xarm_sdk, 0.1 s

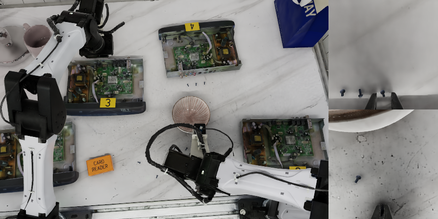R 146 -100 14, 30 -2 -95, -8 -100 0, 4. L 525 172 19, 23 -6 -97, -4 -100 5, 18. Camera 39 -1 833, 32 -2 -95, -7 -100 0
right.set_servo_cartesian([146.2, -99.9, 13.7, -180.0, -17.8, -4.3])
right.set_gripper_position(37)
left.set_servo_cartesian([525.0, 172.1, 18.8, 177.0, -13.4, -1.9])
left.set_gripper_position(164)

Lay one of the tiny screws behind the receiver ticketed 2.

right.set_servo_cartesian([145.5, -102.4, 13.7, -180.6, -17.6, -4.1])
right.set_gripper_position(0)
left.set_gripper_position(172)
